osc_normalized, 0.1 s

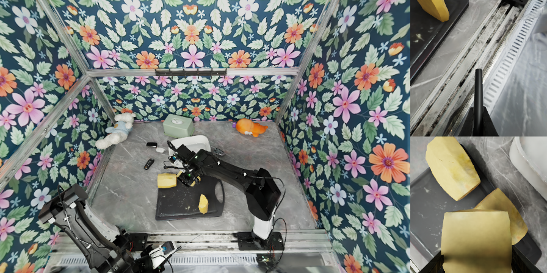R 254 24 125, 17 28 -95, 83 -55 -1, 68. L -58 85 92, 33 -58 -74, -87 -50 1, 9. Camera -112 -63 889, 63 0 -78, -1 -100 -1

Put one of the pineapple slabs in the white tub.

[0.090, -0.013, 0.001, 0.018, -0.004, -0.059, -0.41, 0.000, 0.000, 0.000, 0.000, 0.000, 0.000, 0.99]
